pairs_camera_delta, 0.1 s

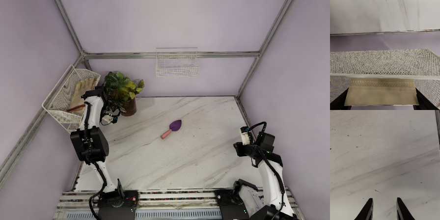R 413 200 813, -6 0 100, 100 -7 6, 32. L -417 59 835, -57 52 64, -2 77 -64, 78. Camera 888, 0 -63 -77

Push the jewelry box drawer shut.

R: position x=+0 y=+0 z=+0 grip=+1 | L: position x=-6 y=+11 z=+15 rotation rx=+0.0 ry=+0.1 rz=+0.0 grip=-5
